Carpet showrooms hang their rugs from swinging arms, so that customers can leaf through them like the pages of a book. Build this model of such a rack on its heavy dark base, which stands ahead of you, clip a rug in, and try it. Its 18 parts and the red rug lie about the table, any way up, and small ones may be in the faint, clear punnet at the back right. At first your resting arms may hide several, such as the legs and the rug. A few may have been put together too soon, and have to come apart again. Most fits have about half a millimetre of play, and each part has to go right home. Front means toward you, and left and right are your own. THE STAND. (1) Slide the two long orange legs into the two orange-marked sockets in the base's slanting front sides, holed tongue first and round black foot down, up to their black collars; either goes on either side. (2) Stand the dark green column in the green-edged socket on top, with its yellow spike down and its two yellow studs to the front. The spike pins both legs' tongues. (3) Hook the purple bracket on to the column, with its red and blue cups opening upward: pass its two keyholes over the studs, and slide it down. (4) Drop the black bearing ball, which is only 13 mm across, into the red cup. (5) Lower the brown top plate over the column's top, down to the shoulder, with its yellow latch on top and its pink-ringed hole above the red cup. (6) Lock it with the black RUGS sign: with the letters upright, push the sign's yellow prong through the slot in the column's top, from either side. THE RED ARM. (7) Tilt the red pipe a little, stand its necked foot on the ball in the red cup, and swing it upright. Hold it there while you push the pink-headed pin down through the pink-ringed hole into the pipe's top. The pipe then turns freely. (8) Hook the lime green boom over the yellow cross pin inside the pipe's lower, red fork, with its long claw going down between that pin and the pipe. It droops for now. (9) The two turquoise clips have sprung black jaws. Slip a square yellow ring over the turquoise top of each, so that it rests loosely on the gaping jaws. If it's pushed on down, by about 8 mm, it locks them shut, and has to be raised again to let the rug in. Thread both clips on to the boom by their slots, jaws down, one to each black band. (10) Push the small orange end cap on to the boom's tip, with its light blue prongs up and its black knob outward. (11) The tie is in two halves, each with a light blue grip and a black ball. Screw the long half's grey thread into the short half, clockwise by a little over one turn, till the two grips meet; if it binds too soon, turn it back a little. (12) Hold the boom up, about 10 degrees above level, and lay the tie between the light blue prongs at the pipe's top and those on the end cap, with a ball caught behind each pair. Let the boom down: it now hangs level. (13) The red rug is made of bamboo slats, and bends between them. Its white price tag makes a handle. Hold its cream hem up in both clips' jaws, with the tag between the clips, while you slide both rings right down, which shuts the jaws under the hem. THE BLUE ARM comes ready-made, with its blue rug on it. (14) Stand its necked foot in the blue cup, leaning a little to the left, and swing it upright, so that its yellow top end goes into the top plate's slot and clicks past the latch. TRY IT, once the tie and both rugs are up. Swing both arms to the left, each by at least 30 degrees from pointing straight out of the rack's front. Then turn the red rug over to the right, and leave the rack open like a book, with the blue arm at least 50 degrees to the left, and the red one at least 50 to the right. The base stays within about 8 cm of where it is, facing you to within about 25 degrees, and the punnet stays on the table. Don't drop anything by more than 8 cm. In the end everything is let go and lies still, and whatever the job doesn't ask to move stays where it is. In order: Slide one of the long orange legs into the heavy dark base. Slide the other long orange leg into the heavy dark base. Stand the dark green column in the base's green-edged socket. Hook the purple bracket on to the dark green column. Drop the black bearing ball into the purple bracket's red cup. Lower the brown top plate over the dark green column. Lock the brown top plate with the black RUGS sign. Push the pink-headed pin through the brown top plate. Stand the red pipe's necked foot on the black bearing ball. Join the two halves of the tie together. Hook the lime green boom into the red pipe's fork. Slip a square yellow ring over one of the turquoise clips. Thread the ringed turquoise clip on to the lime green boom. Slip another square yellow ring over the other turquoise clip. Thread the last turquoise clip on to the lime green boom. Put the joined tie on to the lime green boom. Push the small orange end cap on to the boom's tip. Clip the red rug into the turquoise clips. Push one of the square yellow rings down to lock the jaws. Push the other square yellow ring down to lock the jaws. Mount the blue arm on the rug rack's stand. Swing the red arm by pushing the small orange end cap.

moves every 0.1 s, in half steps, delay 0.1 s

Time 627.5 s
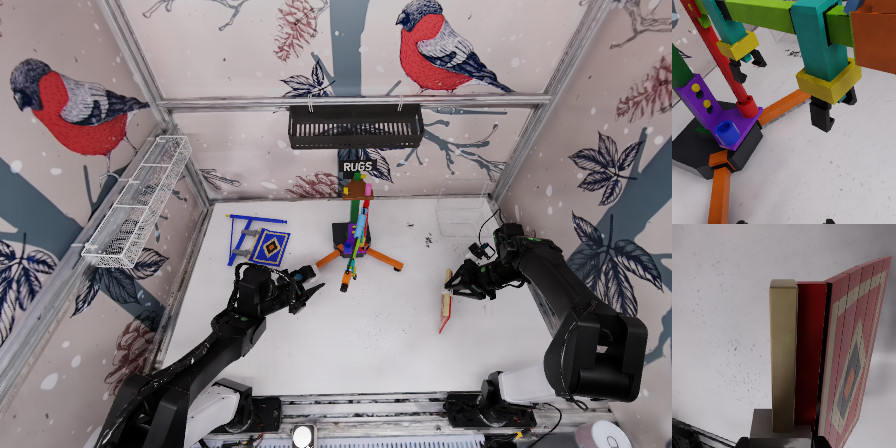C549 R573685349442581512577559475025 L487674352576529558550530419028

R393450509529498563490 L509478500511506496500
R387448522530498566490 L509482500508506497500
R390450534530498564490 L507486499506504496500
R392448546530500564490 L504490500
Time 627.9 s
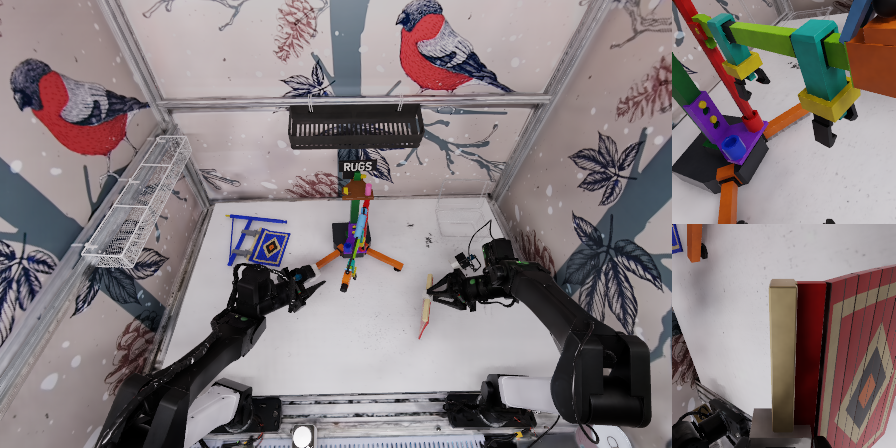C549 R558685346424562517559578478025 L488672352577525558549533420028

R418444546529500553490 L504494500
R419442553531500549490
R417442562532498550490
R419452553530496546490
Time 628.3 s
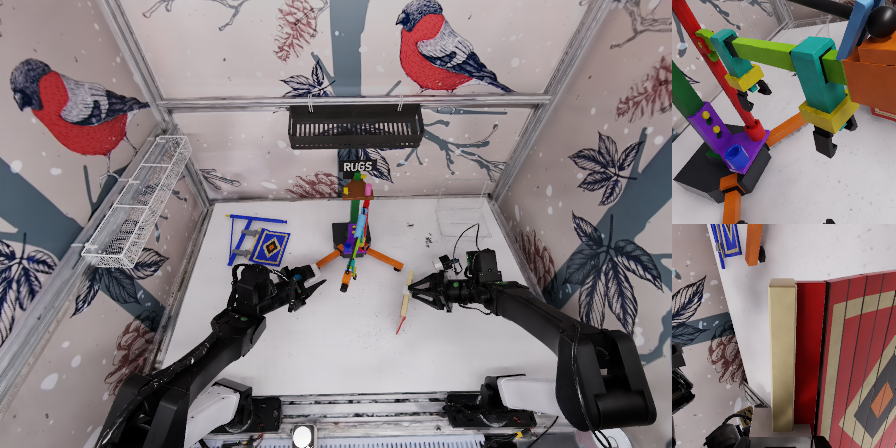C549 R546686350413544523540590481025 L488670352578523558549535420028

R418454555529496548490
R416448559533498548490
R420444556534498546490
R419440558539500546490
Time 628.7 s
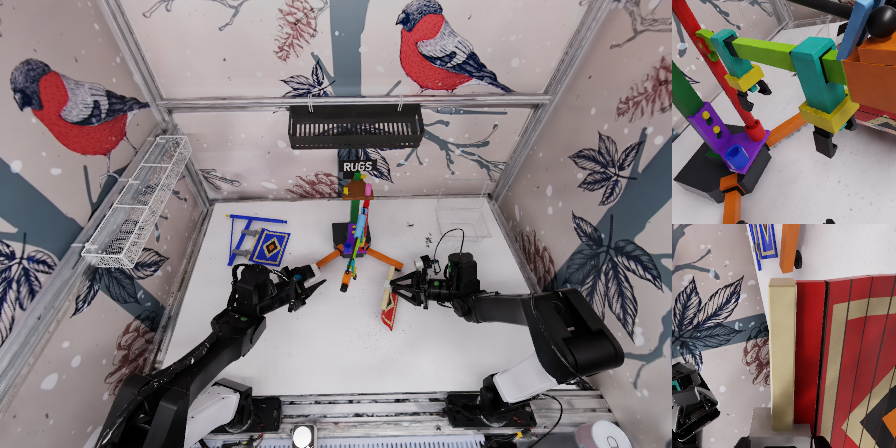C549 R534691356407527523524595482025 L488670352578523558549535420028

R424436558540502547490
R440430550539504540490
R447416544538504532490
R452408538539504526490
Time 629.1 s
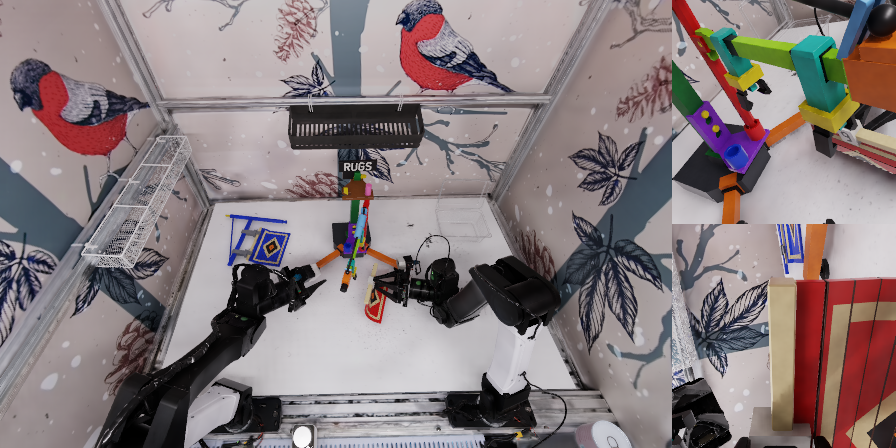C549 R524694361404513525509598485025 L488670352578523558549534420028

R461422528533502519490
R464442521524502515490
R469454519517502510490
R468456518516502509490
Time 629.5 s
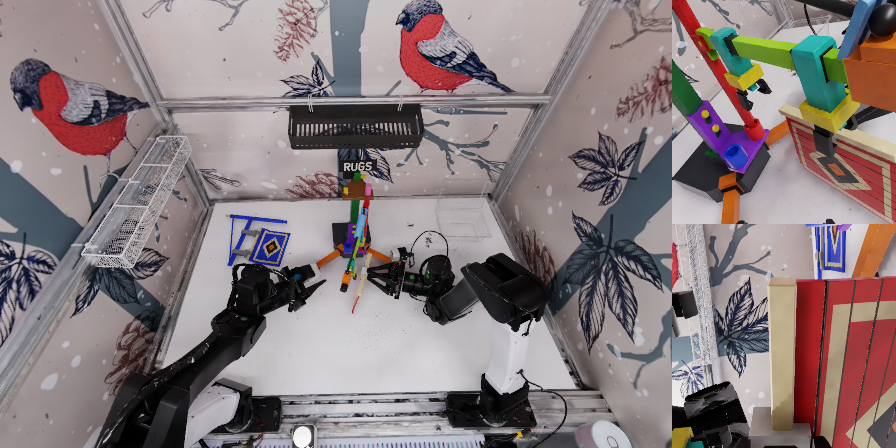C549 R519688364404505526503600493025 L488670352578523558549534420028

R476458515516500507490
R476462513515500507490
R476466513513500506490
R472466514513500506490
